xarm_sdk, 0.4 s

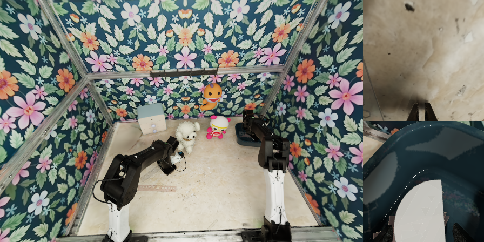R 551 -466 26, 23 -61 -76, -93 -38 2, 66. L 323 126 14, -1 0 -100, -79 -62 1, 9. Camera -47 37 824, 69 0 -73, -3 -100 -3
right.set_servo_cartesian([550.9, -466.4, 25.9, 178.5, -40.3, -66.9])
right.set_gripper_position(609)
left.set_servo_cartesian([323.3, 126.4, 13.9, 179.5, 0.7, -52.0])
left.set_gripper_position(85)

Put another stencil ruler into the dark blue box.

right.set_gripper_position(612)
left.set_servo_cartesian([337.3, 165.3, 54.9, 179.7, 0.0, -52.4])
left.set_gripper_position(444)
